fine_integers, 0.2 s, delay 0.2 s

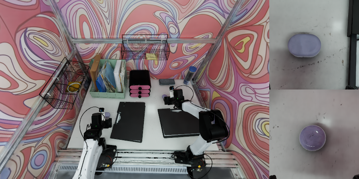R 433 -197 78, 67 16 -73, 23 -97 -1, 80. L 195 321 74, 68 7 -73, 10 -100 -1, 81. Camera -143 38 891, 63 8 -77, 9 -100 -2
43277,-19675,7800,-28189,-3202,-11215,8020,19520,32125,7416,-28758,-1311,-11408,8064

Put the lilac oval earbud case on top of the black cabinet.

43574,-19277,8104,-28126,-3447,-11230,7978,19709,32121,8468,-28636,-1222,-11791,7978
